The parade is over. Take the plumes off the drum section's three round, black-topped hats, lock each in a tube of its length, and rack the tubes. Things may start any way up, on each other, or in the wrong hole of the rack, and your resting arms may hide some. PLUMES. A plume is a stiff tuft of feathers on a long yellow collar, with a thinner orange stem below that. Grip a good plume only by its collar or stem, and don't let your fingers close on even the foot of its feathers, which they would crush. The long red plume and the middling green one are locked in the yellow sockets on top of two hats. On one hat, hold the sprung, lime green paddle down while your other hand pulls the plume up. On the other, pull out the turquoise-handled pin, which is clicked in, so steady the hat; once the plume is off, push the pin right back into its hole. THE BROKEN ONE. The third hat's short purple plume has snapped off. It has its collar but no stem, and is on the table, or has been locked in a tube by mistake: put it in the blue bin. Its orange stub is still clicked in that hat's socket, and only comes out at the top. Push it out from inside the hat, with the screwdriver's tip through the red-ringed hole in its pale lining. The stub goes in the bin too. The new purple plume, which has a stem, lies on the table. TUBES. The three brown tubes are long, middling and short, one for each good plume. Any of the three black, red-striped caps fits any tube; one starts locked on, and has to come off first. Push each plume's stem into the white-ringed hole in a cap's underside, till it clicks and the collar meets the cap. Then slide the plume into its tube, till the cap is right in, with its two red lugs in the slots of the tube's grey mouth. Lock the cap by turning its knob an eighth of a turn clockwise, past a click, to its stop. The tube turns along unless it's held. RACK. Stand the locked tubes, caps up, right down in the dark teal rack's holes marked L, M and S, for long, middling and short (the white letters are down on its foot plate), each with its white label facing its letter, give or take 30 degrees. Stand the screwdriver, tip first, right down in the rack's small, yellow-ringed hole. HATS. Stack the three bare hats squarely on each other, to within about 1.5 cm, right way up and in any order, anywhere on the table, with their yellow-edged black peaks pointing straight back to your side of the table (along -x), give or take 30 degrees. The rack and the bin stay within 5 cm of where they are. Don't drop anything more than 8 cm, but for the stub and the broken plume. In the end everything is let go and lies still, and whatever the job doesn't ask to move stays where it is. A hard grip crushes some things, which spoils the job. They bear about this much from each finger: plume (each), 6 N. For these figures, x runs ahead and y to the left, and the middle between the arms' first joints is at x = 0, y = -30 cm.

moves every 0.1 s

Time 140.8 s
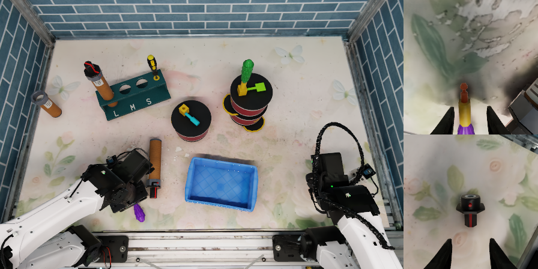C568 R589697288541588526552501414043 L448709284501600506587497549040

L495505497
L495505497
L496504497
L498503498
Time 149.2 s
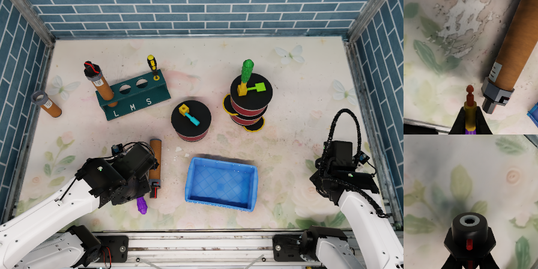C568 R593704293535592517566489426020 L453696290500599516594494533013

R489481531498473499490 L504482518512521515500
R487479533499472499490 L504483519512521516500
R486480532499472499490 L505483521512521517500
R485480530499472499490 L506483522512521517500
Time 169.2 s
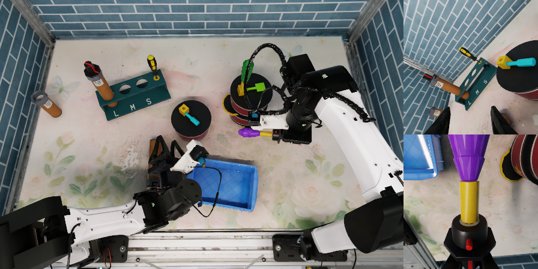C568 R555673318500600498514502599020 L473673318481510598564577504050

L457500511506486487505
L456502511506486487505
L458502509506487488500
L458503509507486488505
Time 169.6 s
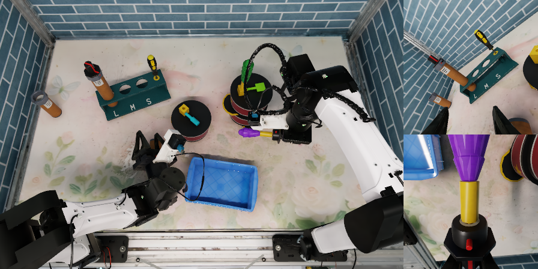C568 R555673318500600498514502599020 L460675323468509594570569518055

L458503509507486487505
L461504508507487489500
L461507509506487490500
L461510509506487491500
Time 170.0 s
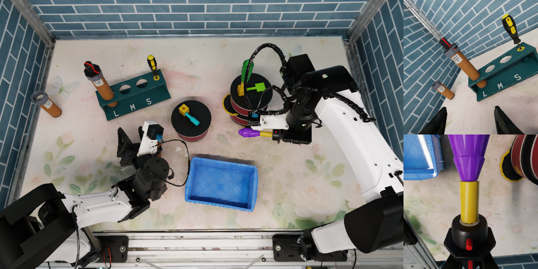C568 R555673318500600498514502599020 L447675327454507589574559534058

L464509509506488491500
L464510509506488491500
L464510510507488491500
L468510509506490492500
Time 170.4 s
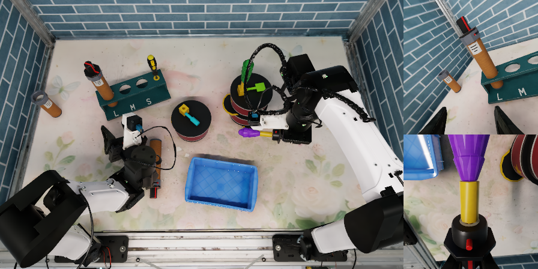C568 R555673318500600498514502599020 L434678331440506580571549550058

L467510510506490492500
L466509511508490491500
L469509512507491492500
L469509514508491492500
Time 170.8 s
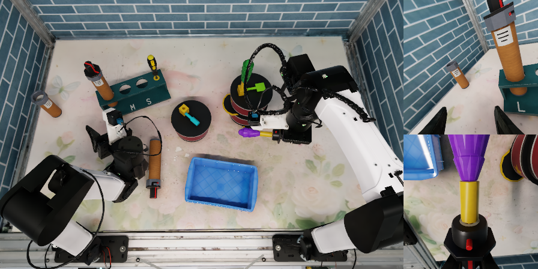C568 R555673318500600498514502599020 L421681334429506570566541563058

L470507516510492491500
L471506516509492492500
L470507516510492492500
L469507518510492492500
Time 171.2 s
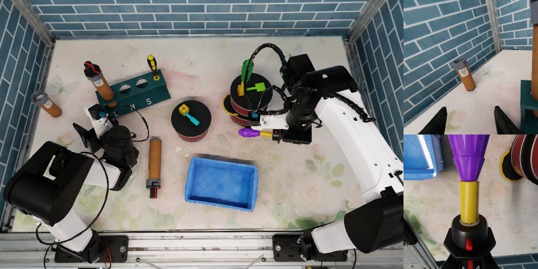C568 R555673318500600498514502599020 L409683338421506560559529575058

L469509518510492493500
L468510518510493494500
L468510519511493494500
L467510520511493494500
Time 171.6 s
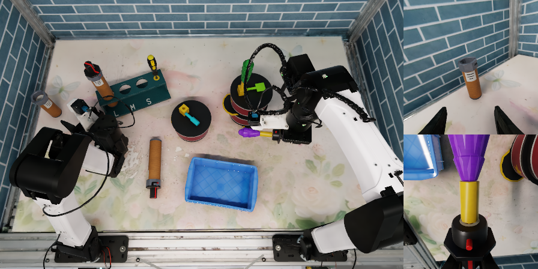C568 R555673318500600498514502599020 L396686343413505550550516585058

L479506515508497496500
L483507514507499497500
L486508513506499497500
L485509516506499497500
